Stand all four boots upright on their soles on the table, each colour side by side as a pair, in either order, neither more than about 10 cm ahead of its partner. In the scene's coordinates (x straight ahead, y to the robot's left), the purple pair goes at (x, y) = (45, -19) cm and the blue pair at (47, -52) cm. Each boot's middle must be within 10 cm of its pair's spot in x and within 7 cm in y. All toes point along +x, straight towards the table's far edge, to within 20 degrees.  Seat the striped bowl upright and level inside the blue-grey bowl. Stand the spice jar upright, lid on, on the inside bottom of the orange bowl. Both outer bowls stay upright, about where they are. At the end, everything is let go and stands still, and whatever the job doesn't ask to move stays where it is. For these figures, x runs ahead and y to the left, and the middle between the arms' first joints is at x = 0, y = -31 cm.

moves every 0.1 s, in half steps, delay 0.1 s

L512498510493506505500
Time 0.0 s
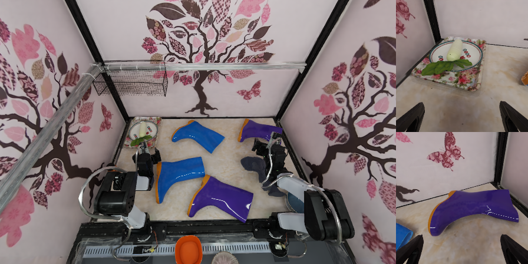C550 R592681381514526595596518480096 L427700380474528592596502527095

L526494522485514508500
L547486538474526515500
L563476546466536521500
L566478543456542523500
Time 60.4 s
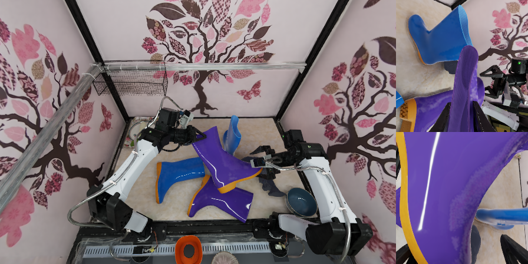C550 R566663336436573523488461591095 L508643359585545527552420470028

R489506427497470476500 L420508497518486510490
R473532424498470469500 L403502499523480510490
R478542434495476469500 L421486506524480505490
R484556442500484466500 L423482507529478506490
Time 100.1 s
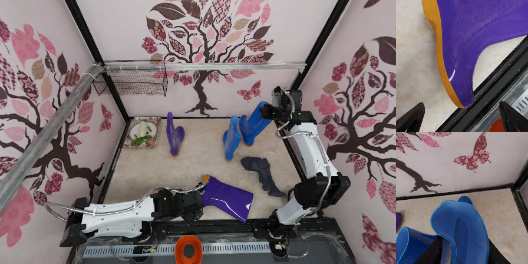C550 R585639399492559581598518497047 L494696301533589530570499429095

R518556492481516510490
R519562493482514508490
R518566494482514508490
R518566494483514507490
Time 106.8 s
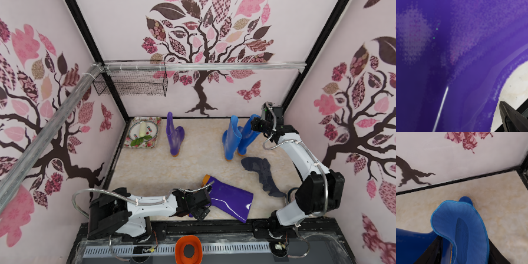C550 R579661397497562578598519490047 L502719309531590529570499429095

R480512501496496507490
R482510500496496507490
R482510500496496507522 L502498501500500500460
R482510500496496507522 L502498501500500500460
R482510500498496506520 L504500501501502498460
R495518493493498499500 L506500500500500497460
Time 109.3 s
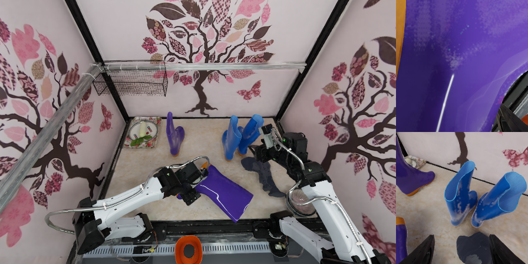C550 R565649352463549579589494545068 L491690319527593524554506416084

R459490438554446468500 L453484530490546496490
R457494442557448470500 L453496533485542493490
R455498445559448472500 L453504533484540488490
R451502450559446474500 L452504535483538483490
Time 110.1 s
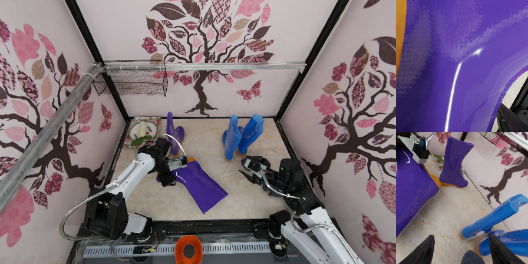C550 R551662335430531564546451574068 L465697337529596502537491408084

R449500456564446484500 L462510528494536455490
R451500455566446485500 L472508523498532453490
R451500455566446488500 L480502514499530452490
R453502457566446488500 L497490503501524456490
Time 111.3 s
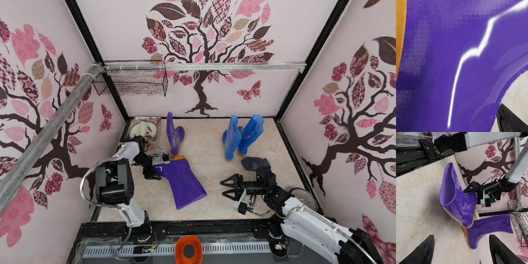C550 R528683316403524506479408533068 L448707348548587493516484403084

R485500484541476504500 L528474479492500482490
R492490493532486506500 L522480484493498486490
R497486497523492504500 L513484490498498490490
R499484502516498503500 L510490495
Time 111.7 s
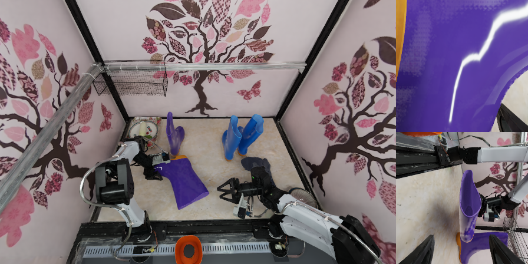C550 R526686313403524496476404517068 L451705346555583490515479403084

R500486503511500502500 L504494498
R500486503509500502500
R500486506509502502500
R500486506506502502500
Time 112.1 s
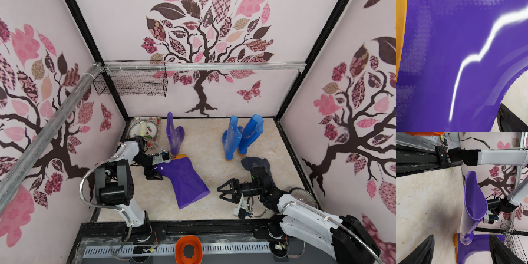C550 R525685313403524496476404513068 L452703346556582491515479403084

R500488506 L498504499
R500492506 L498504499
R500494506 L498504499
R500496506 L498504499
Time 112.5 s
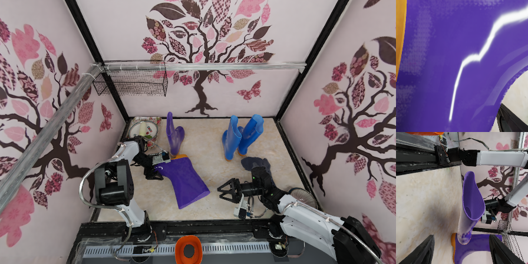C550 R526685313403523496477403511068 L452703346556582491515479403084

R499496504
R500498503
hold
hold
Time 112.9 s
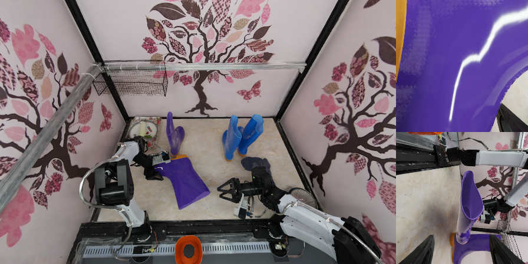C550 R525684313403523496477403511068 L452703346556582491515479403083

hold
R470496495498504499518
R441494489495508496518
R444492491495508496510
R438486502495516496500
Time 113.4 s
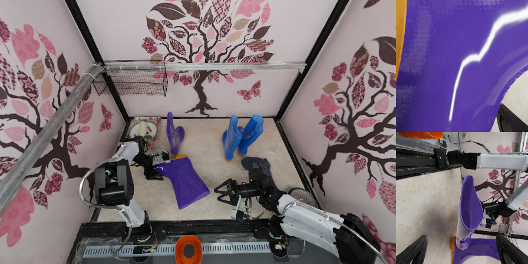C550 R521684310403524494475404511085 L452703346556582491515479403083

R434488509495524496500
R441486504496518499500
R444496513497516500500
R449504525497516503500
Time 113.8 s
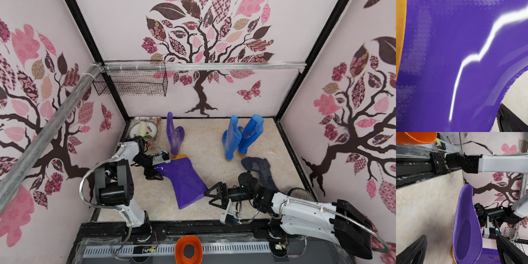C550 R511683307404529496471405514085 L452703346556582491515479403083

R448506521499512504500
R461496511502508507500
R467486511504506511500
R469484508504504511500
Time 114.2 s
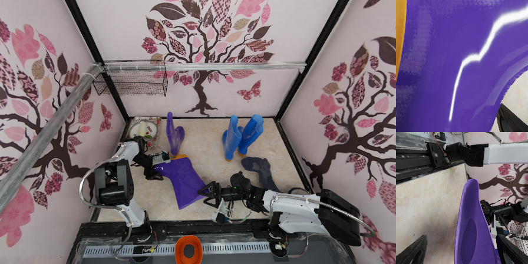C550 R505687309405531501470406517085 L452703346556582491515479403083

R466490505502502507500
R470492504502502507500
R473492503502502507500
R476494503500502506500
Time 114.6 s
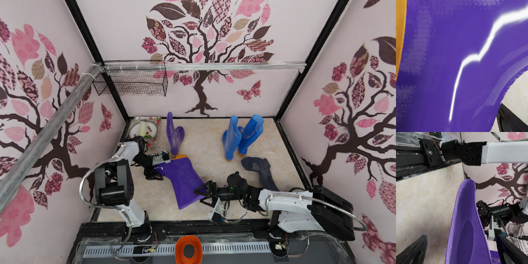C550 R501687310405530502471406516085 L452704346556582491515479403083

R476496503500502506500
R477494502500502506500
R482494500500502506500
R487494500500502506500
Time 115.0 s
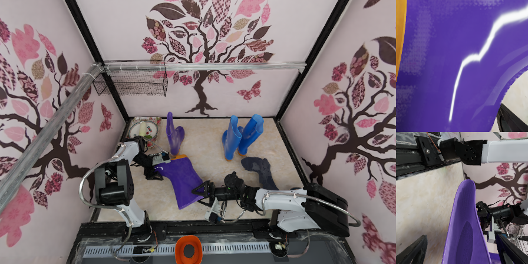C550 R499687310404530502471406516085 L452704346556582491515479403083

R492492501500502506500
R493492502
R494494500
R493494499
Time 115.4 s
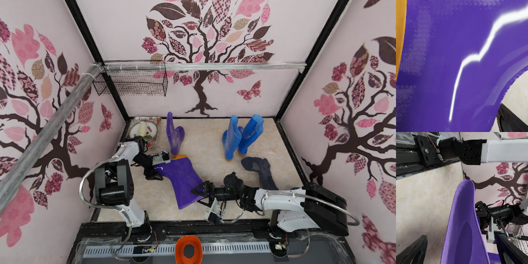C550 R498687311404529503472405515085 L452704346556582491515479403083

R494496500
R496498499
hold
hold
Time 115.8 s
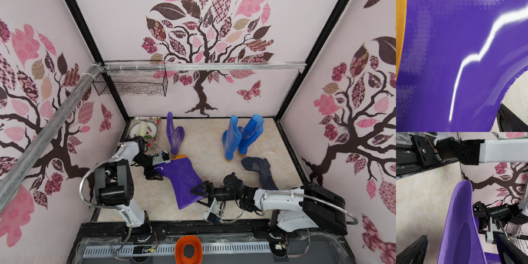C550 R497686310404527503473405516085 L452704346556582491515480403083

hold
hold
hold
hold
R501502498498500499460
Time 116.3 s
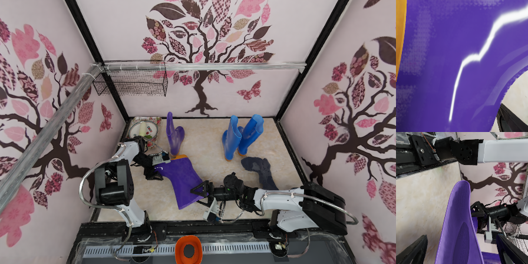C550 R497686311404527503474405516085 L452704346556582491515480403083

R500502500498500499460
R500502500498500499460
R500498500502500501460
R499492502502500504460
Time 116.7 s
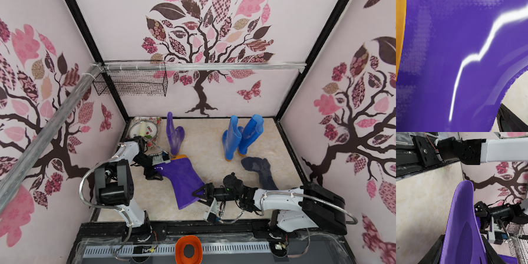C550 R497687310404529503472405517041 L452704346555583491515480403083

R499492502502500504460
R499494502502500504460
R499494502
R499494502
R500494500
R500494500
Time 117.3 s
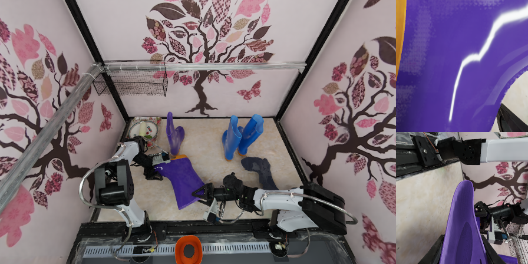C550 R497687310404529503472405517041 L452704346555583491515480403083

R500494500
R500492500
R500492500
R500492500
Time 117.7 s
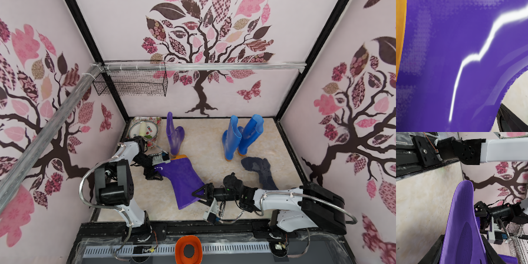C550 R497687310404528503473405517041 L452704346555583491515480403083

R500494500
R500494500
R500494500
R499494502
R499494502
R499494502
R499494502
R500494500
R499494502
R499494502
R499494502
R500494500
R500494500
R498494499
R500494500
R500494500
R500494500
R498494499 L501498498500500500514
R500494500 L501498498500500500513
R500496500 L501498498500500500512
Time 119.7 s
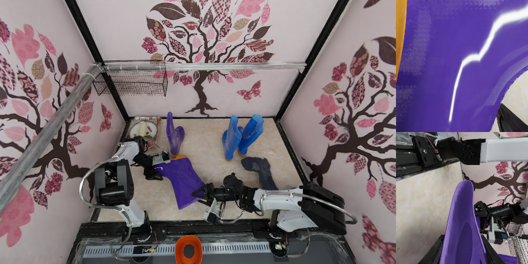C550 R497687310404528503473405517041 L453703346557582491515479403089

R500496500 L492508501499502507500
R498496499 L486514501498504511500
R500496500 L486516501498504511500
R500496500 L486514501498502511500
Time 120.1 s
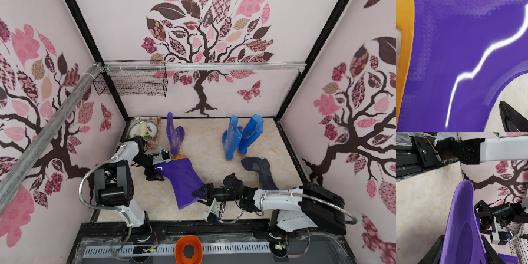C550 R497687310404528503473405518041 L454702346560580492515479403095

R500496500 L486514501499502510500
L478494504499502507500
L471476506
L460450510
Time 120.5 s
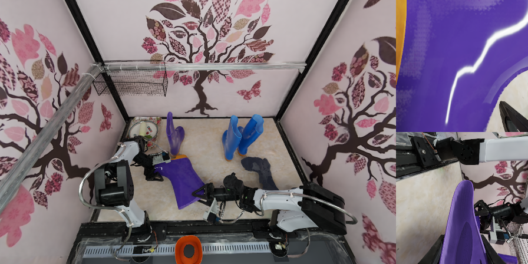C550 R497687310404527503473405518041 L452702346556582491514479403095

L451436505
L459446496
L464450487493502499500
L470458482491502498500
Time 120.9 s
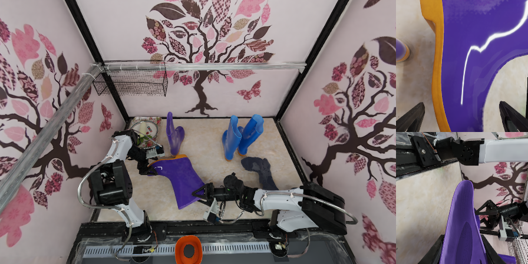C550 R497687310404527503474405517041 L446692349555583495516483403095

L471458488491502498500
L474464491494502498500
L482476490493502496500
L487482491494498498500
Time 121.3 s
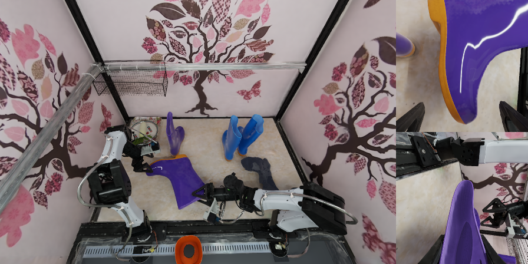C550 R497687310404527503474405517041 L441685349555583494516483403095

L487486497498494499500
L487486502500492500500
L488484505502490501500
L488480505503488500500
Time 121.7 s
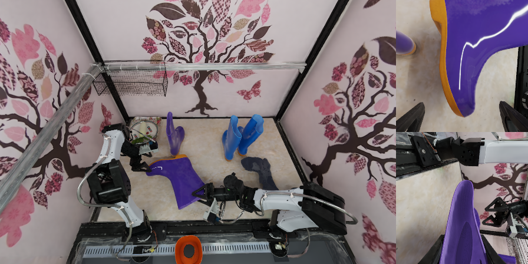C550 R497687310404527503474405517041 L440683349555583494517482403095

L488480505503486500500
L489480504503488500500
L492482503503490500500
L496484502503494500500
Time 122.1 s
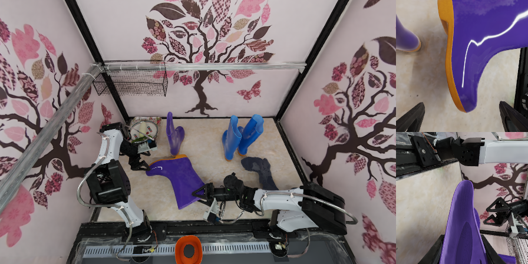C550 R497687310404527503474405517041 L439682350554584497521483404095

L496486499503494500500
L497488497
L497488497
L497488497
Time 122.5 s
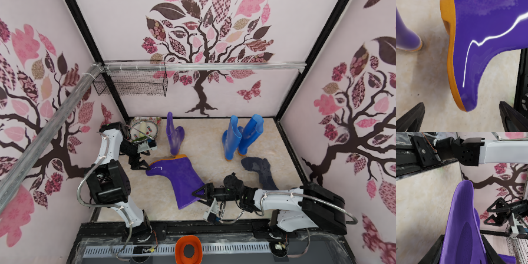C550 R497687310404527503474405517041 L439682351554584497522483404095

L497488497
L498492499
L500496500
hold
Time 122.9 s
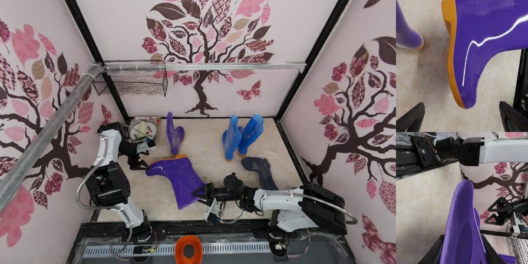C550 R497687310404527503474405517041 L438681350554584499524484404095

hold
R492486503489502501490 L498486511506490500500
R486474507477504502490 L492474522511478502500
R477454512463508503490 L488462529516470503500
R468434515454510505490 L487456536521466503500
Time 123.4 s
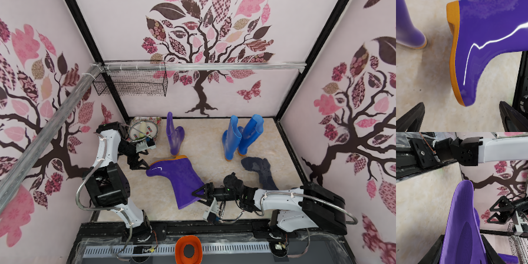C550 R497686310404527503474406522041 L437679351553585503529485405095

R466422515448510505490 L489456541523464501500
R468422515444512504490 L489458543521462500500
R475430513441512502490 L491458545523462498500
R481438513438514499490 L491456545523462498500
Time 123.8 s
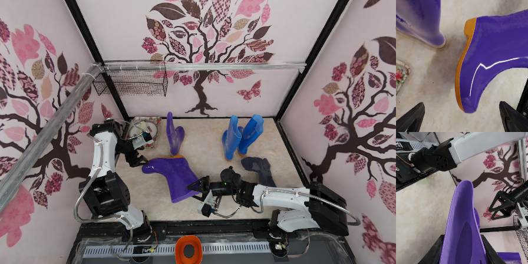C550 R492675312403523502480412542041 L436672354550585519545494411095

R485440514437514496490 L491452545524462497500
R490438515437516496490 L490450542524462494500
R494434516439518495490 L492450540523462491500
R501432517439520495490 L492450540523462491500
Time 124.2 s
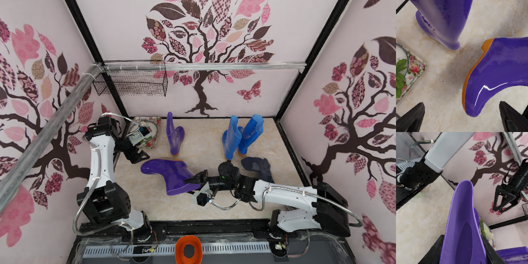C550 R489665314403523502484426565041 L435664357545582535561501421095

R507436519440522490490 L496450539522462490500
R514440523440526487490 L497452537520462489500
R526450528442532484490 L502458534519462487500
R535456530443536483490 L505462534517460486500
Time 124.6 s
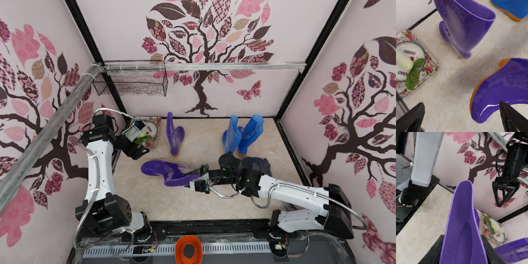C550 R489653315403525504489444582041 L435656359540576551575504434095

R547464535446540480490 L512470532513460488500
R554468539449544477490 L512476532508458491500
R564474542454548476490 L509480532507456495500
R573480544457550476490 L505484534507454498500
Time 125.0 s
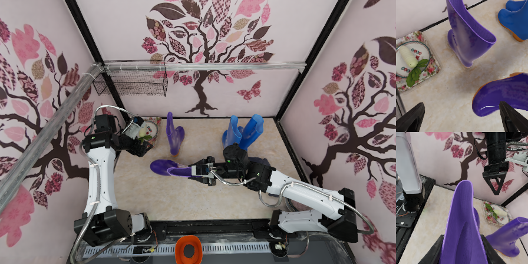C550 R494644319406532513501462593041 L439651360536572559586500448095

R580486548460552476490 L502486534510454501500
R583488551461554477490 L500486534511456502500
R582492555466556478490 L495488533511464502500
R584492556469558481490 L490488533511470502500
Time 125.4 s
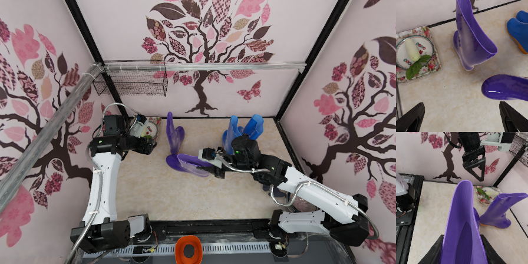C550 R504637325413540529519474595041 L443650360527572564593498464095

R578494559472560484490 L487490534511478502500
R574496564473562485490 L488492532512486505500
R564498573475562489490 L491492529512490505500
R551504581475562489490 L492492528513494506500
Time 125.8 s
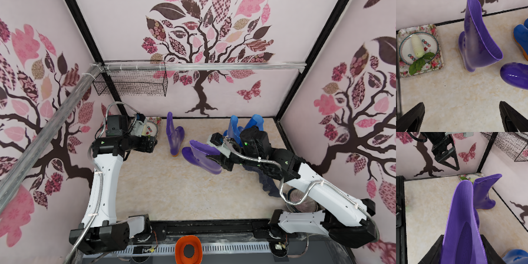C550 R513630333424545546542480589041 L442650361521572566596496473095

R535514594475564492490 L493492526513496506500
R526520599477564493490 L493492526513496506500
R513522601479562497490 L495490524512498505500
R506522603483562501490 L496490520510498504500
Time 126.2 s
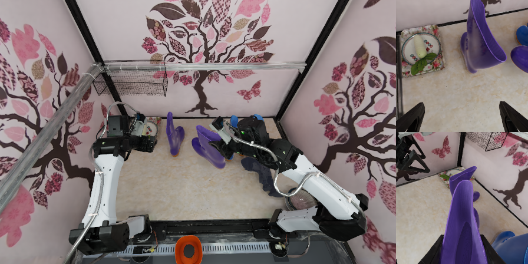C550 R516627346437549561563485576041 L442650362519571568597498474095

R507520580486550501490 L498492514507500504500
R503522579489548504490 L499496507
R498518585491550508490
R496514578493546508490
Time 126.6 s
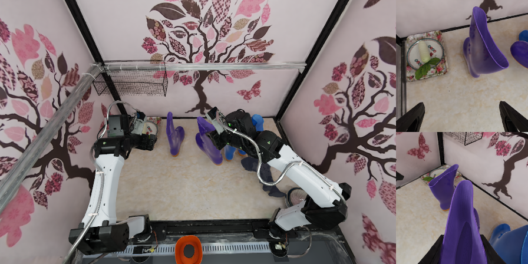C550 R514629357449551570577489563041 L441649364518568571597501475095

R489520586495546512490
R488526587497548513490
R490522582498544511490
R485526588500546513490
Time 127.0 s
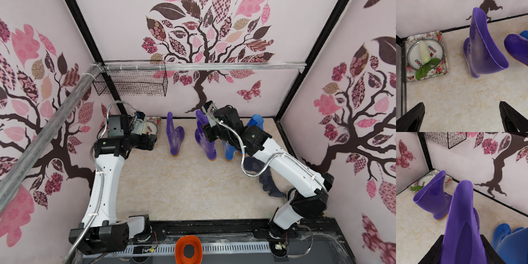C550 R509631368458549577586494551041 L441649364518568571597501475095

R485530588500546516490
R488528582500544516490
R487536579500544516490
R490540573501542514490
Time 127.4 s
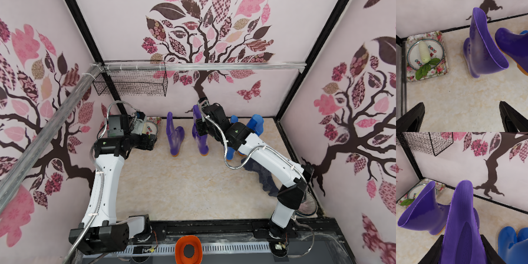C550 R503635379466546582592499538041 L441649364518568571597501475095

R492538567501540514490
R496534557502536513490
R503534542502532510490
R509532532502526507490
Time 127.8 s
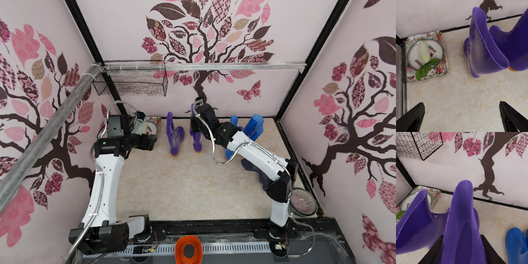C550 R499640387473544586596504528041 L441649364518568571597501475095

R510532525500524506490
R510542522497522503490
R510552519496520499490
R510560519494518498490
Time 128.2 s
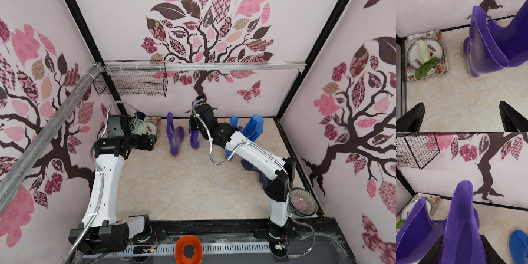C550 R498639389475539588597508524041 L441649364518569570597501475095

R510564519493518496490
R508562518493518496490
R510552516494518498490
R511546515494518498490
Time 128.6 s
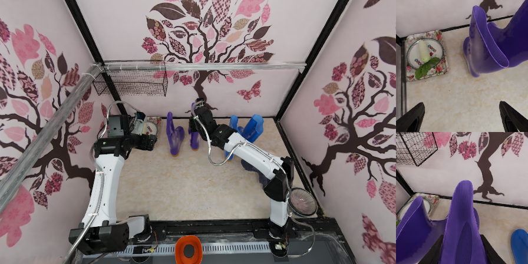C550 R498642390476540589597508523041 L441649364518569570597501475095

R512544513493516496490
R512542513494516495490
R511542512494516495490
R511542512494516495490
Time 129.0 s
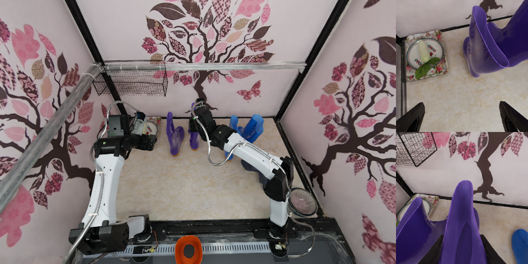C550 R498643390477539589597509522041 L441649364518569570597501475095

R512540510494514495490
R510526506495510496490
R510512501497506497490
R508504497
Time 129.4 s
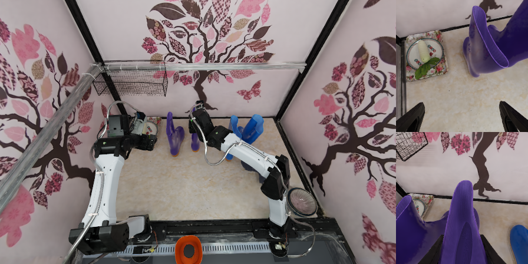C550 R498647392482541589598508516041 L441649364518569570597501475095

R505502497
R503502497
hold
hold
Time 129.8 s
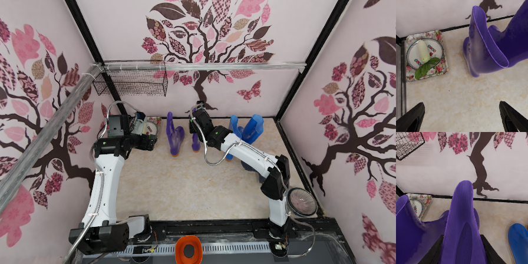C550 R499648392484542589599508514041 L441649364518569570597501475095

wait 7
R483514498
R467530498
R470530501
R462542501500500503490
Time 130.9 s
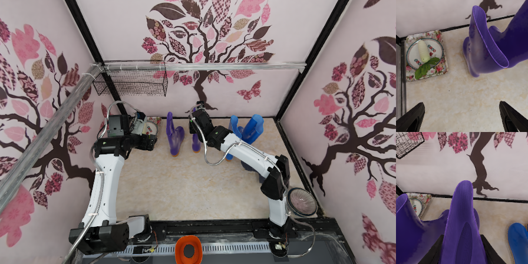C550 R499649392484542589599507515041 L441649364518569570597501475095

R459546502
R459544504
R468532504503504505490
R478528504505504504490
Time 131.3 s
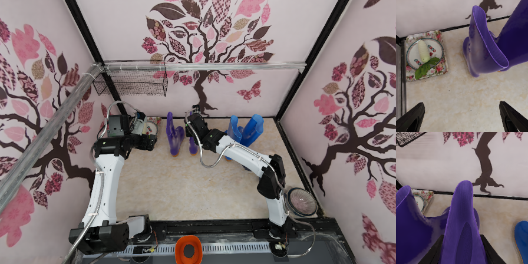C550 R494654391483543589598507516041 L441649364518569570597501475095

R488524505505504504490
R492524506505504504490
R495524506503504503490
R493520505505504504490
